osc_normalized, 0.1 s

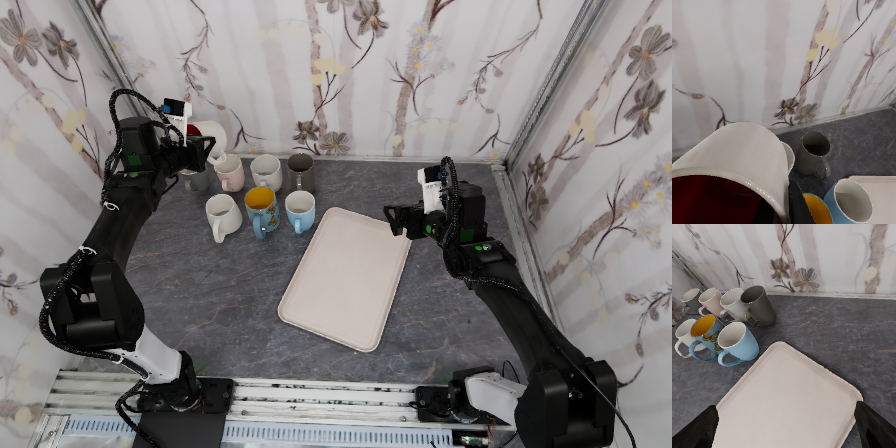R 361 -170 256, 74 48 -46, 39 -87 -29, 93. L 493 285 316, 85 -41 -33, -38 -91 17, 9. Camera -142 -36 921, 56 2 -83, 4 -100 0

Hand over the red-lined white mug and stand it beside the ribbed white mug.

[-0.019, -0.066, -0.009, -0.068, -0.040, -0.016, -1.00, 0.015, 0.086, -0.094, 0.122, 0.102, -0.011, 1.00]
